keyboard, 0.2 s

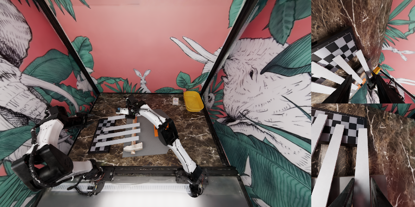R -232 689 434, -62 77 10, -7 -19 98, 30. L -448 619 364, 38 71 60, 12 -67 73, 49. Camera 796, 1 77 64, 100 -1 0

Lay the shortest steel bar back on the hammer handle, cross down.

R> r1 x30
